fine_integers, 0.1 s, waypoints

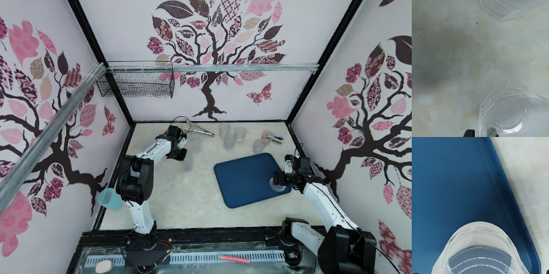R 252 -344 87, 51 -6 -86, -12 -99 0, 85. L 400 190 75, 29 -17 -94, -37 -93 6, 8. Camera -132 69 878, 64 -2 -76, -3 -100 1
25183,-34429,8709,29928,-1821,8233,8485,40005,19013,7540,29318,-5435,4834,847

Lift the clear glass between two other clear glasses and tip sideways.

24539,-34223,8955,30054,-1773,8130,8506,40005,19011,7541,29433,-5367,4772,0
